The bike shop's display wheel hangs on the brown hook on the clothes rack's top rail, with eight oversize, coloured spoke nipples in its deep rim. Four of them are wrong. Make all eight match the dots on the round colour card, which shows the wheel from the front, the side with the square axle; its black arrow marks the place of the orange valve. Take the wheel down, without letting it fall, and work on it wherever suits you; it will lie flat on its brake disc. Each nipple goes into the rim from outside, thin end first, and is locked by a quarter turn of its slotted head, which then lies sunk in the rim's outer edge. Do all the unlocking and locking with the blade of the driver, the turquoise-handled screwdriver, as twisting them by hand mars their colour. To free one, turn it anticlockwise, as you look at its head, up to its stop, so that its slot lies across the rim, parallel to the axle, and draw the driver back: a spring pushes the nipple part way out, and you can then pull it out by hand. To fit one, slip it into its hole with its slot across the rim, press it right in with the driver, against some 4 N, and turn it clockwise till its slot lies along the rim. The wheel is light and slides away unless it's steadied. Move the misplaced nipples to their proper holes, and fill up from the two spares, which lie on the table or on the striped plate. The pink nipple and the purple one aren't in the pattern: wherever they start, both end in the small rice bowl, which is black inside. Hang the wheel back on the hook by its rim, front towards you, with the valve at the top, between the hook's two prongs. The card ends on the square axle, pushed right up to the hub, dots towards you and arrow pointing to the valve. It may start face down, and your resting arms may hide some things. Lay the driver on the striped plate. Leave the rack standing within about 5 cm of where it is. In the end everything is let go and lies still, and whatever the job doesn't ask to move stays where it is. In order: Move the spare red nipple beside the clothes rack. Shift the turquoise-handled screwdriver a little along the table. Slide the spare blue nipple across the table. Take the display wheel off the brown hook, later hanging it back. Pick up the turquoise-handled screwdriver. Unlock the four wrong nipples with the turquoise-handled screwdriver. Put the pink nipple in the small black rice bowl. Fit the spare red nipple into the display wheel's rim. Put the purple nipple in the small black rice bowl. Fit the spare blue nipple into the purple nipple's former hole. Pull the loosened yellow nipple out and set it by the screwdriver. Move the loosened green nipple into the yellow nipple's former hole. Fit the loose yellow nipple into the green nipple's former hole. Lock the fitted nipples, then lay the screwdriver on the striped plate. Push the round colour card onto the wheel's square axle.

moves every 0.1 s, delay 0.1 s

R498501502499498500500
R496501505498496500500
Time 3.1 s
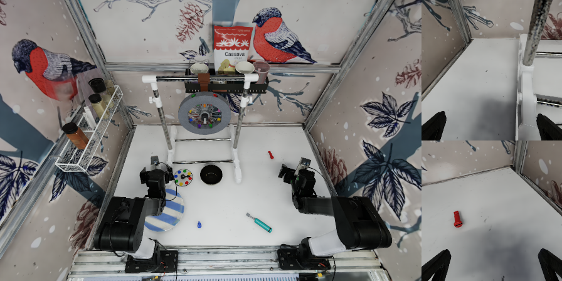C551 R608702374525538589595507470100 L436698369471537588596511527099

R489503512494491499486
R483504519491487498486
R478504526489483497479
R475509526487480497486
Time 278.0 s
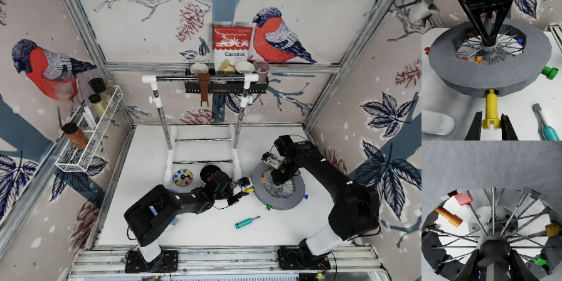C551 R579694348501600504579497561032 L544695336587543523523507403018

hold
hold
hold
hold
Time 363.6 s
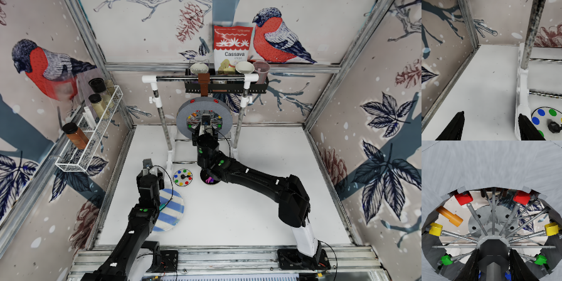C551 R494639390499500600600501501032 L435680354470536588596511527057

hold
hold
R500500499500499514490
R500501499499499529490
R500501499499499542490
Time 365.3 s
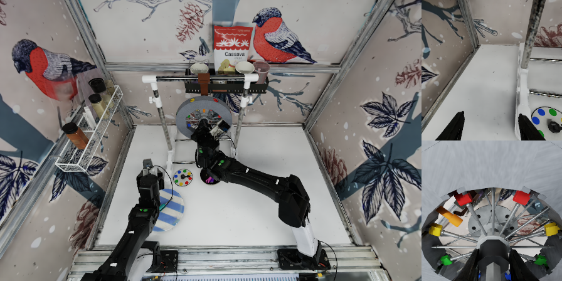C551 R495638391500502600569572499032 L435680353470537588596511527057

R500502499
hold
R500497499
R500497499
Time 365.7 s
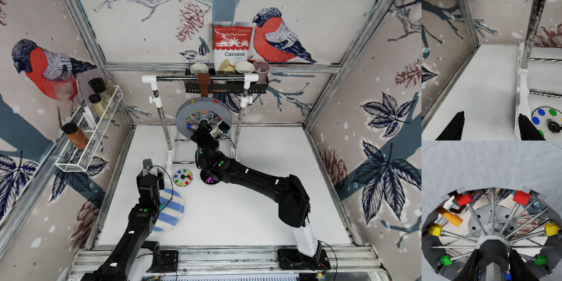C551 R495639391499502600570572499032 L435680353470537588596511527057

R501497500
R501497501
R501497502
R502496504
R503496506
R503495507500499500490
R501495507
R499495506
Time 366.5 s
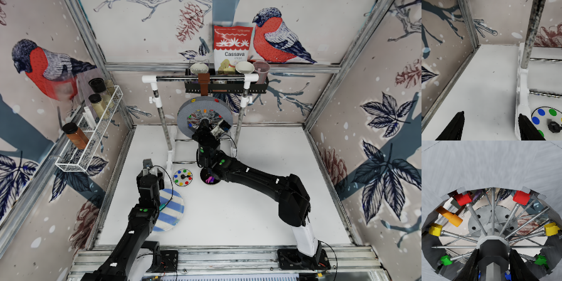C551 R497639392500502600570572499032 L435680353470537588596511527057

R498495506
R497495507
R497496508
R497499509
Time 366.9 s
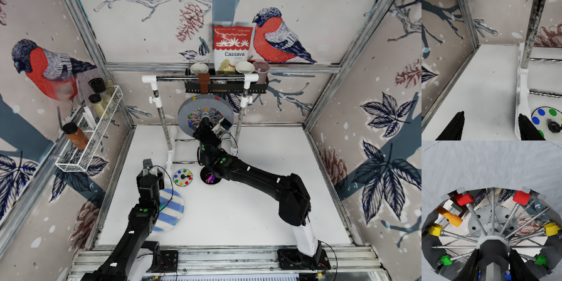C551 R497637394499501600569573500032 L435680353470537588596511527057

R496504509
R494507509
R493509510498499498490
R492510510498499498490
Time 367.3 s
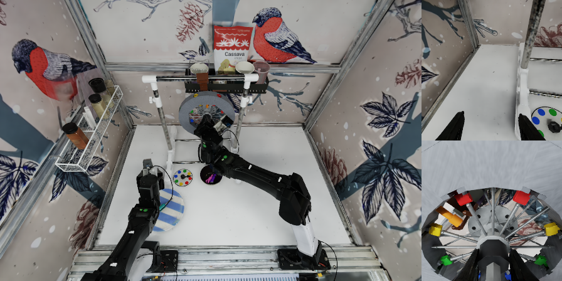C551 R498635395500501600568573500032 L435680353470537588596511527057

R491513511498499498490
R491514512
R491514511
R491514510
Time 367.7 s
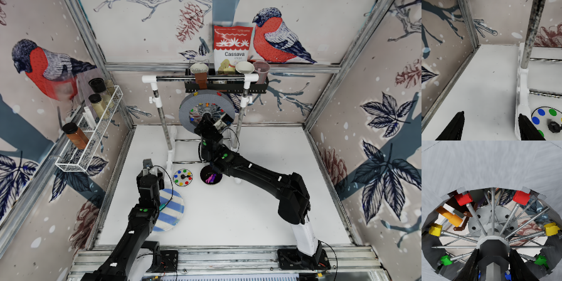C551 R498635397499501600569573500032 L435680353470537588596511527057

R491514508
R491514507
R491514507
R491514506
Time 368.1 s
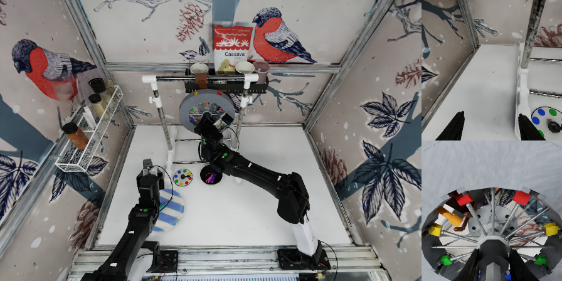C551 R498635397499501600569573500032 L435680353470537588596511527057

R492514505
R496512503
R498507502
hold
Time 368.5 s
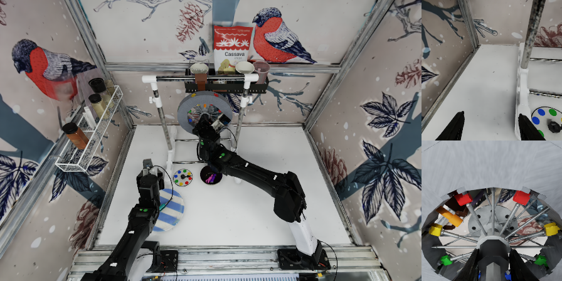C551 R496639399498503600570571499032 L435680353470537588596511527057

R501498500
R501497500
hold
hold
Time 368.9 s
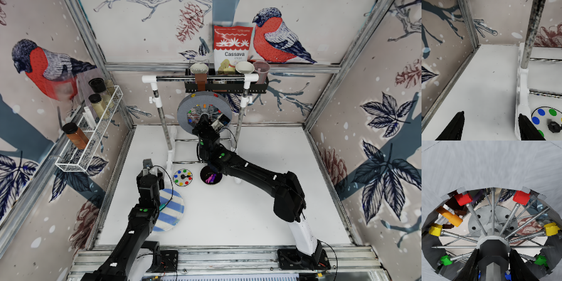C551 R496638399498503600570572499032 L435680353470537588596511527057

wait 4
R501499499
R501498498
R500496497
R500496494
R501496492
R502496491
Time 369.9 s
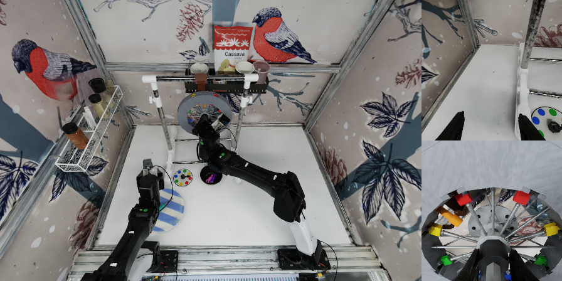C551 R496639399498503600570572499032 L435680353470537588596511527057

R503496489
R503496487
R503495485
R504490483
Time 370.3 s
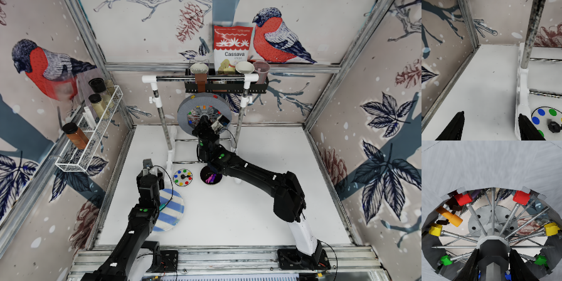C551 R495641398498504600571570498032 L435680353470537588596511527057

R506487483
R507487483
R507487483
R507488483
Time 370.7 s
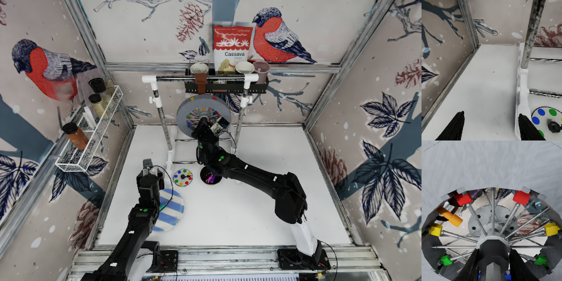C551 R495641395498504600571571499032 L435680353470537588596511527057

R507489483
R507489483
R507490483
R507490484
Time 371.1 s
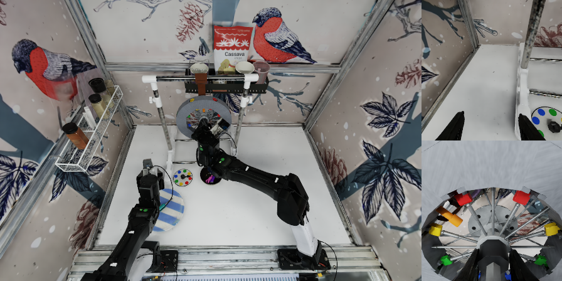C551 R495640393498503600571571499032 L435680353470537588596511527057

R506491486
R506491488
R507491490
R507491491
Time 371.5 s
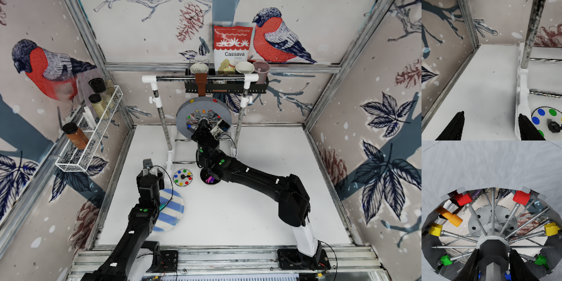C551 R495640392498503600570571499032 L435680353470537588596511527057

R507491491
R506491491
R505491492
R503490494
R503492497
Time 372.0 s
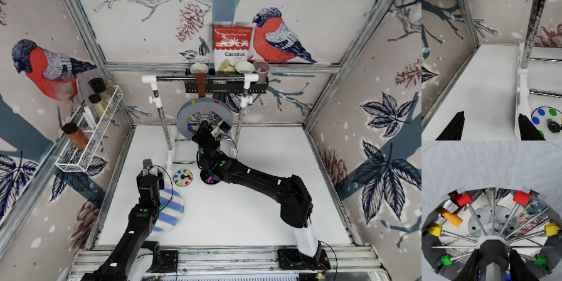C551 R496639389498503600570571499032 L435680353470537588596511527057

R502496499
hold
R499503502
R499503502
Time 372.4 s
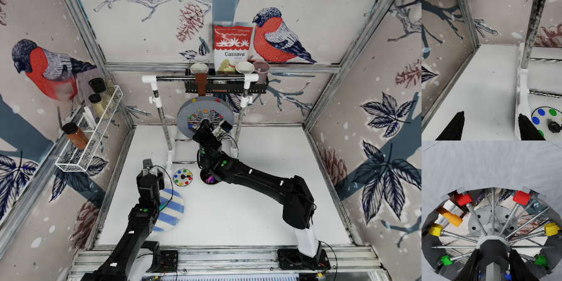C551 R497637389499502600570572499032 L435680353470537588596511527057

R499502502
R499502501
R499502501
R499502501
R499502501
R499502501
R499502501
R499502501500499497490
R499502502500500494490
R498502502500500488490
R497503502500500482490
R496502503501500477490
R495502504501500474490
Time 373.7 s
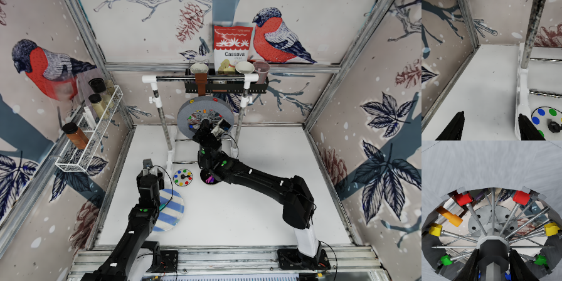C551 R497637389499502600578562500032 L435680353470537588596511527057

R494502504501499472490
R493502505501499471490
R492502505501499471490
R491502505501500471490
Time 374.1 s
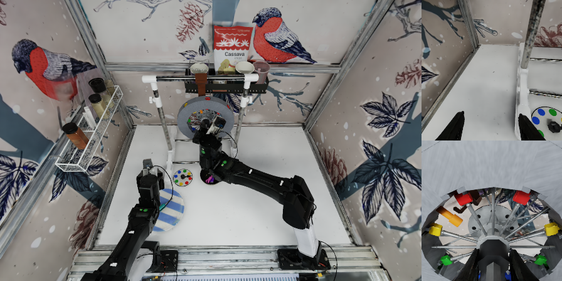C551 R496636389499501600592540501032 L435680353470537588596511527057

R490504505501499471490
R491506506501500470490
R492507506500500474490
R492506506500500478490
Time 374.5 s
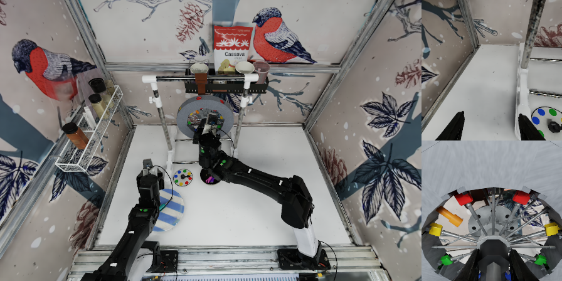C551 R495636390499499600599514501032 L435680353470537588596511527057

R493505505500500486490
R494505504500499491490
R494506504499499495490
R494506504499499497490
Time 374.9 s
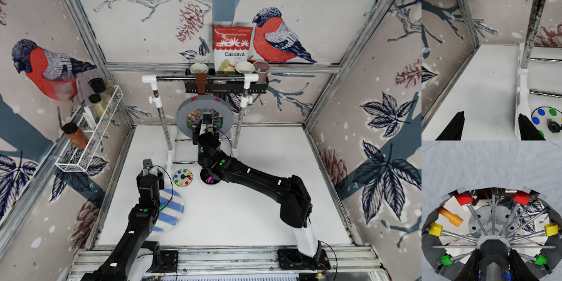C551 R495636390499499600600503501032 L435680353470537588596511527057

R494506503
R494506503
R494506503
R496505502
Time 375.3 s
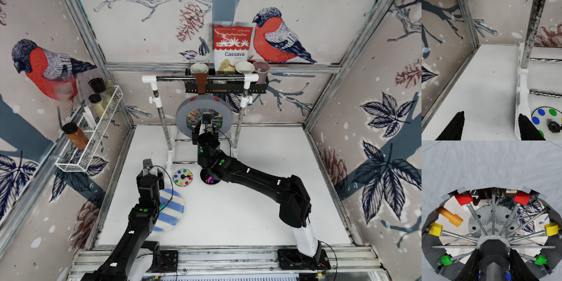C551 R494637390498499600600503502032 L435680353470537588596511527057

R498504501
hold
hold
hold
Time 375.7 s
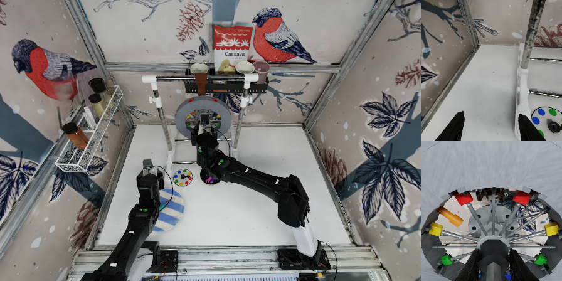C551 R493638391497500600600501503032 L435680353470537588596511527057

hold
R500499500500501515490
R500499500499501530490
R501499500499501543490
R501499501498501550490
R501500501498501554490
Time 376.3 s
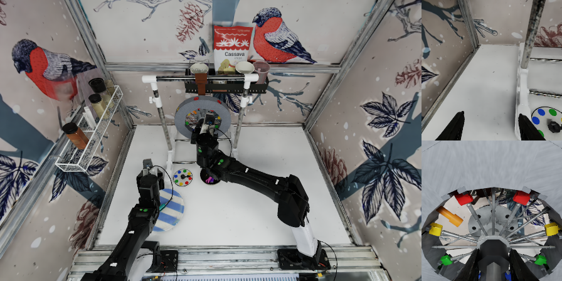C551 R493637391498501600595531502032 L435680353470537588596511527057

R501500500498501556490
R501501500499501541490
R501502501499501526490
R501502502499500514490
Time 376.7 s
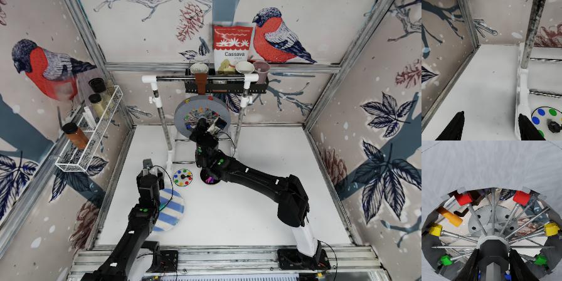C551 R494637391498502600574567501032 L435680353470537588596511527058

R500503502500500508490
R499503502500500504490
R498504502
R498503504
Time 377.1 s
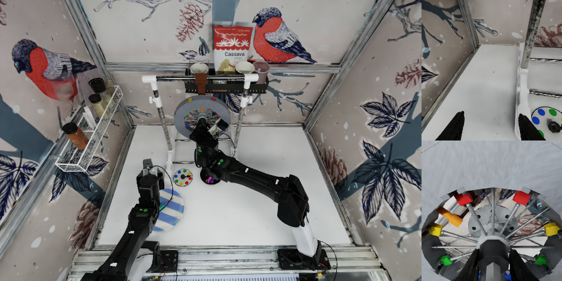C551 R493638391497502600571570500032 L435680353470537588596511527058

R498502505
R498500506
R500499507
R500499507
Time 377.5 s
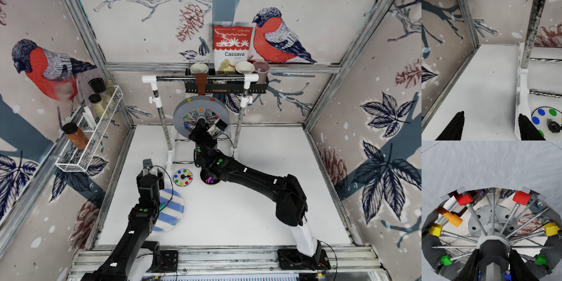C551 R493638392497502600571571501032 L435680353470537588596511527058

R500500507
R500501507
R499503506
R499503506
